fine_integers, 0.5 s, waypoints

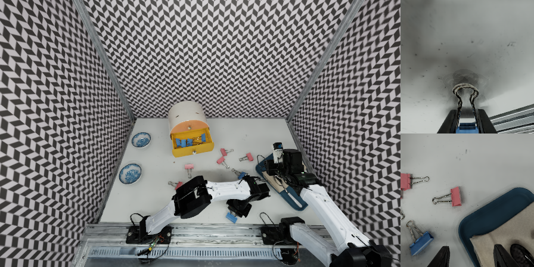R 295 -276 152, 70 7 -71, 10 -99 0, 46. L 95 -93 23, -15 12 -98, -58 -82 -1, 20. Camera -103 64 880, 63 1 -78, 1 -100 -1
29502,-27589,15241,-28637,-1459,-11817,4629,9477,-9294,2291,-29181,9270,2754,2035

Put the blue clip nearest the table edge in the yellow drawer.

29492,-27586,15239,-28632,-1456,-11831,4632,14599,-6811,10905,-29136,11256,1426,564
